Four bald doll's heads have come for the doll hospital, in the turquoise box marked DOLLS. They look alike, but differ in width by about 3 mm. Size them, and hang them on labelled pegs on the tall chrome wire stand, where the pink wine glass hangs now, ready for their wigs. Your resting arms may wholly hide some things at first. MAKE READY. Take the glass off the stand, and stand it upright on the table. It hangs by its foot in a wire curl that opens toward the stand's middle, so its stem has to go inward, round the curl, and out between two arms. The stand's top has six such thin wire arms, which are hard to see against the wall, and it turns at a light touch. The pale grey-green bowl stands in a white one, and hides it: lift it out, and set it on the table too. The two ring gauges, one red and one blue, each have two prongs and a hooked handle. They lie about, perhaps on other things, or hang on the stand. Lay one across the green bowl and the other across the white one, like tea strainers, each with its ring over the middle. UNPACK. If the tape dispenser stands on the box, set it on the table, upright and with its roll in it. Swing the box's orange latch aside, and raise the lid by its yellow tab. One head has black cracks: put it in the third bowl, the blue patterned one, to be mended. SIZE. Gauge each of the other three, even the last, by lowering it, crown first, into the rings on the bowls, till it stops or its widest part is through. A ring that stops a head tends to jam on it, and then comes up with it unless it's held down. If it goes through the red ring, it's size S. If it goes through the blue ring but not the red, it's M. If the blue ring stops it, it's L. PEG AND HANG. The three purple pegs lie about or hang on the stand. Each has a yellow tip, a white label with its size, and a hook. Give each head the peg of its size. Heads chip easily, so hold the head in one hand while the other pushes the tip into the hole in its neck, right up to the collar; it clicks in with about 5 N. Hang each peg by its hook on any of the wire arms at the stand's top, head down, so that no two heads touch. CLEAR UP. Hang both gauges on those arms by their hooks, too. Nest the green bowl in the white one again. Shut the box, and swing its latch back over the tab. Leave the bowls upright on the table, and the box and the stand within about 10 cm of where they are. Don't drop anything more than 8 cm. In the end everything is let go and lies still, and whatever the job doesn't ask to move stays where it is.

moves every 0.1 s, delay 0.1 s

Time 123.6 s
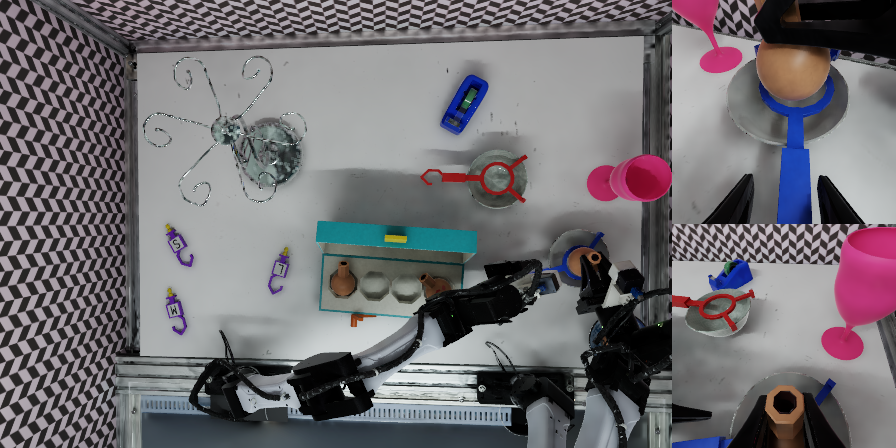C597 R595738227480543588598504520022 L576755218580552529534500406041

R503494503503500498500 L501497500
R503496502502500498500 L501498499
R502498502 L501498499
hold
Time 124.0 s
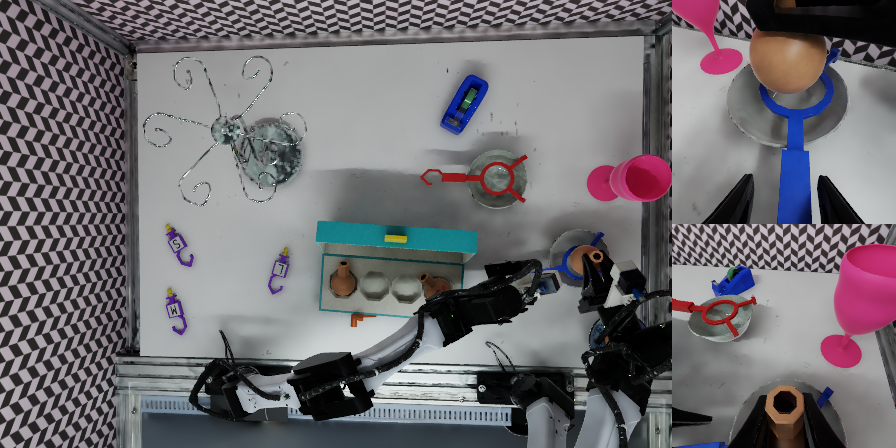C597 R595736228479540589598502522022 L576755218581551529534500406041

hold
hold
R501502499
R501502499
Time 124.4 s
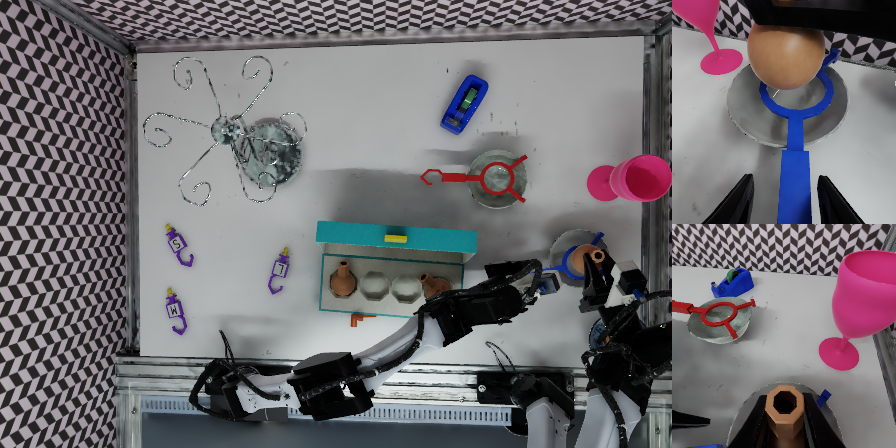C597 R596736228480540590598501522022 L576755218581551529534500406041

R500502500
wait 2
R501502499
R501502499
R498493497497501502500 L490490497
R496485495495500504500 L480482493500500498500
R497476496497500503500 L460474487497499500500
R499473497499501501500 L448460484495498499500
R498485497499500500500 L439451483494497499500
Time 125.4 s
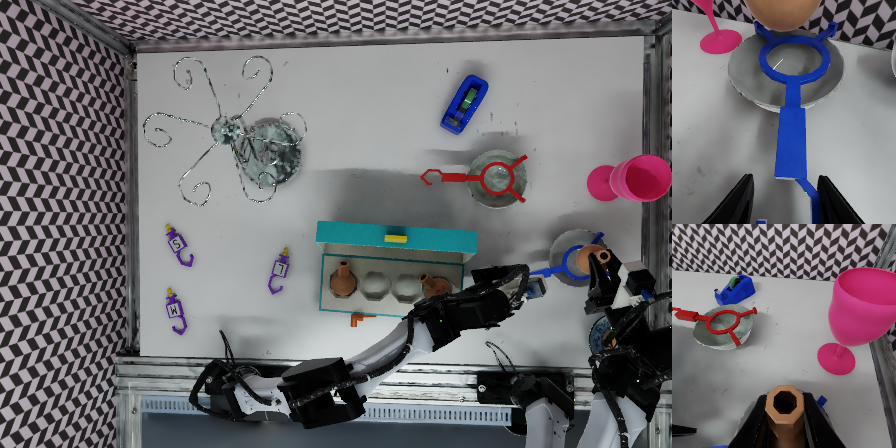C597 R596729229479540589598501522022 L567755214578556528534499406041

R499494498499500500500 L432452484492496500500
R499500498 L425465486489494504510
L420480486486492508510
L415495487484489513506
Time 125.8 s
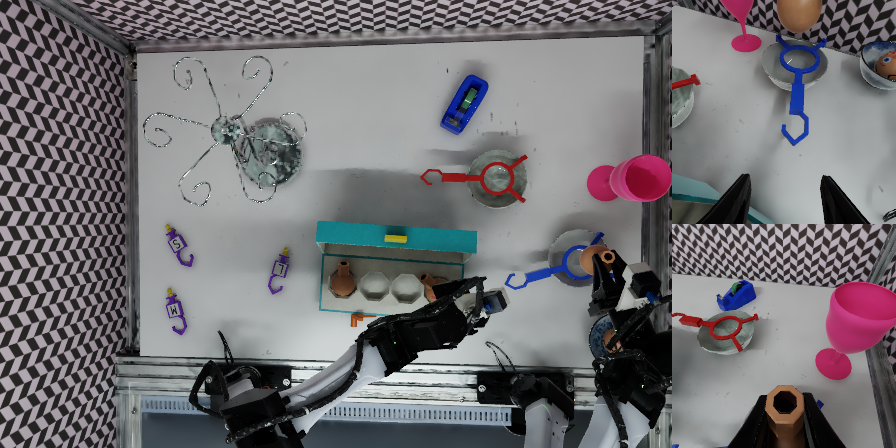C597 R596727229480540589598501522022 L546739209577556529539494408048

L412505488482487516500
L410514490480486518500
L408519491479485520500
L407522490478485521500
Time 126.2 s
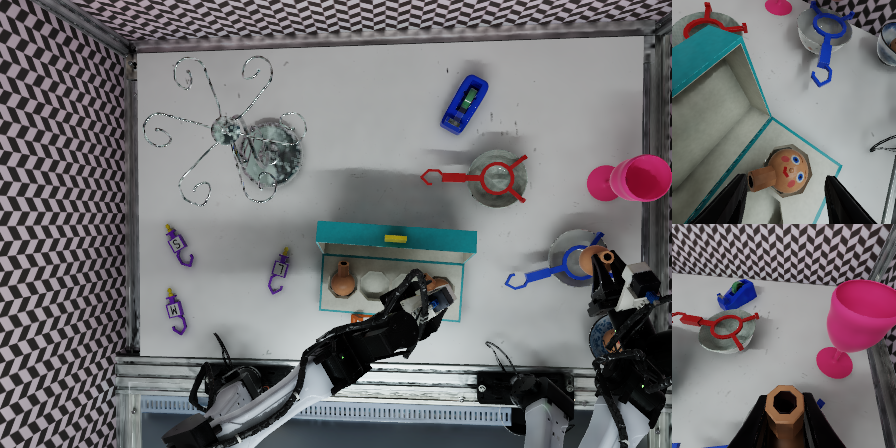C597 R596727229479540589598501522022 L520735208567567531552487416051

L408522487478486521500
L408521485478487520500
L408520484478488520500
L409519484478488520500
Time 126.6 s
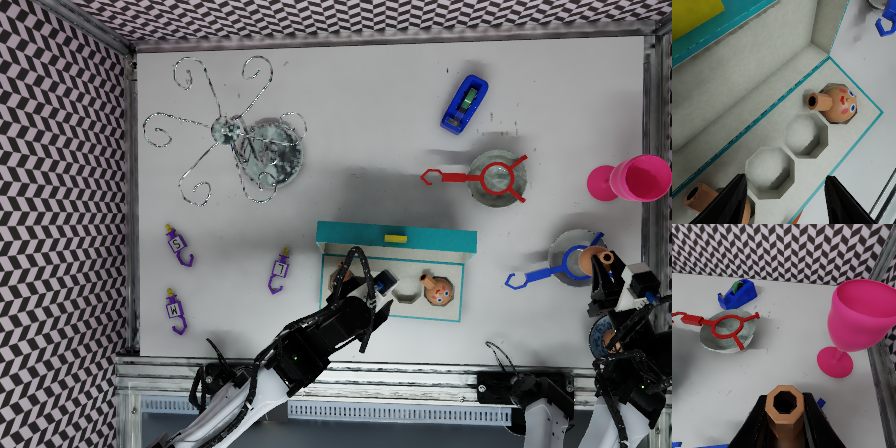C597 R595727228479540589597501522022 L493736209550581530569483429051

L410518483478489520500
L411519484479488521500
L411518487479487521500
L420523494480485522500
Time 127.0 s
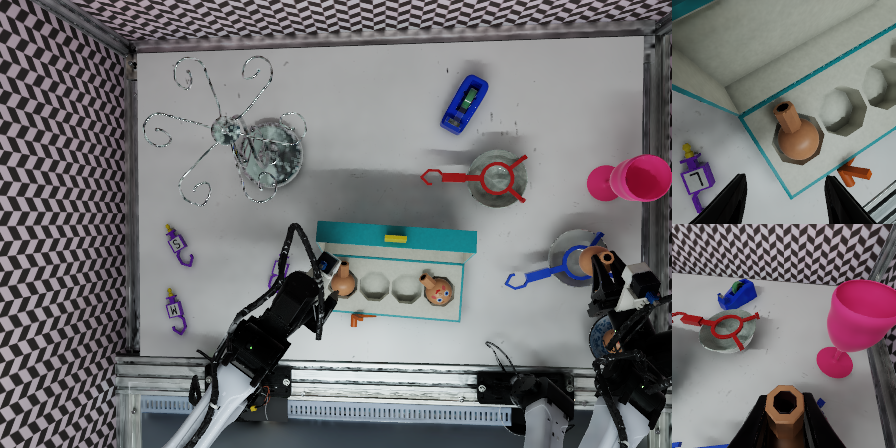C597 R596727228479540589598501522022 L466740210531592523583485447051

L428527503481483523500
L447532508482486521500
L460534509483488519500
L475527504486492513500
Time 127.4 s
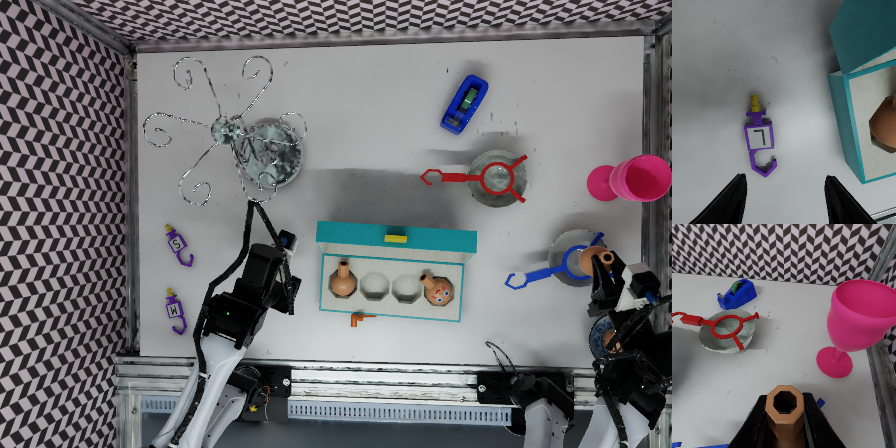C597 R596727228479540589598501522022 L444750215508599509594496467051

L485520501489495509500
L491510497492497505500
L494505496494498504500
L495501495496498503500
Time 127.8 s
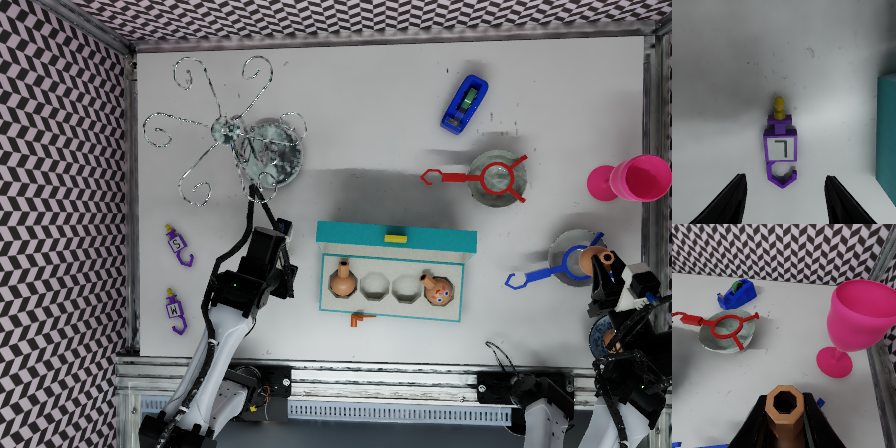C597 R596727228479540589598501522022 L442754216502600503595499470051

L495501494496498502500
L495502493495499502500
L495502493495499502500
L496502492495499502500
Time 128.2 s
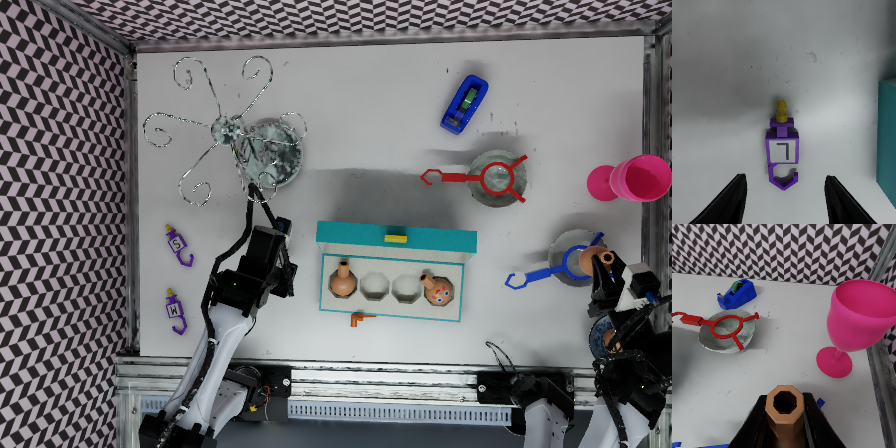C597 R596727228479540589598501522022 L442754217502600503596499470051

L497501493496499502500
L498500495
L499500497
hold
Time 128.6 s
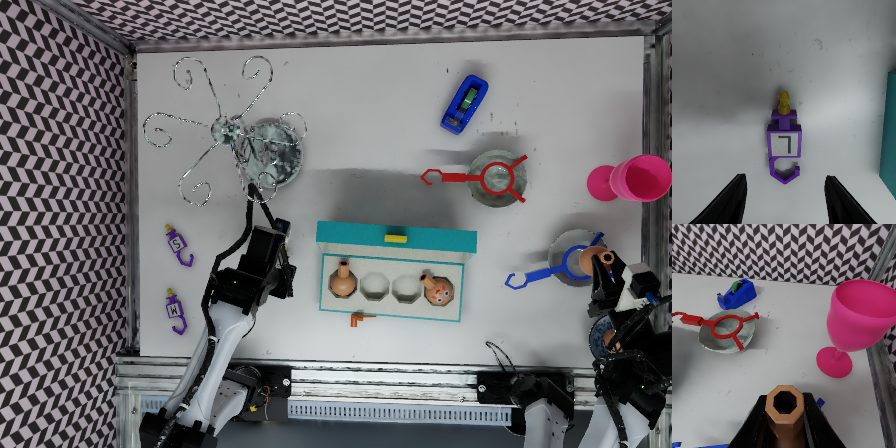C597 R596727228479540589598501522022 L441755215500600500596500471051

hold
hold
hold
L501511505503500500500
L502522510506499499500
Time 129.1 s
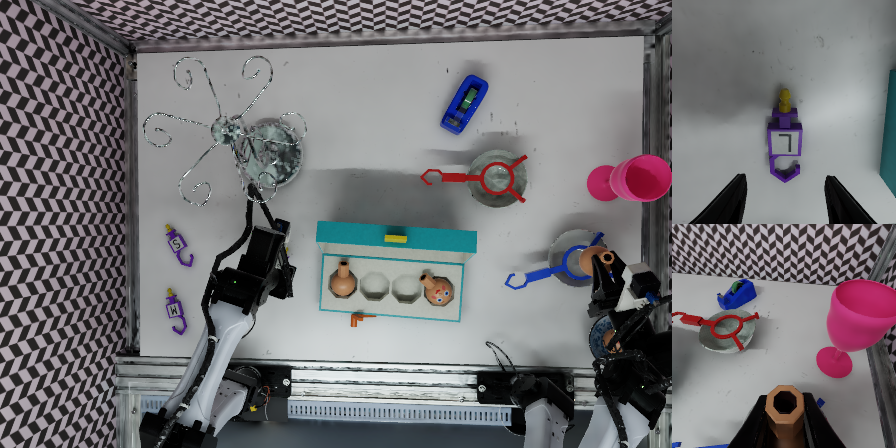C597 R596727228479540589598501522022 L441755215500600500596500472051

L501531507504499499500
L499535502
L498529498500500500500
L497524494499500501500
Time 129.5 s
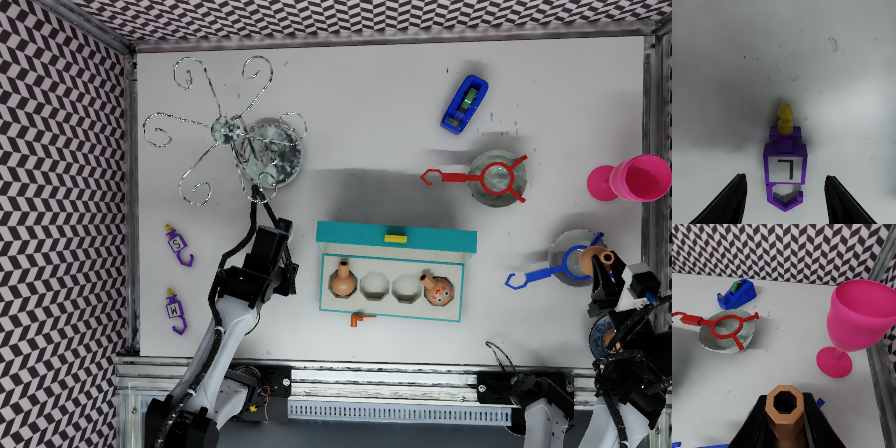C597 R596727228479540589598501522022 L440763215500600500596500472051

L498515496
L499509498
L500505500
L500504499
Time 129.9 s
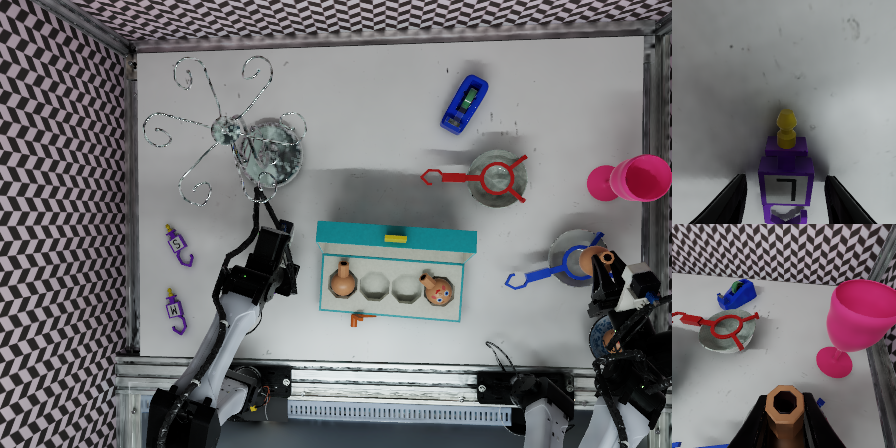C597 R596727228479540589598501522022 L440767214499600499596501472051

L499504498
L499504498
L499503498
L499502498
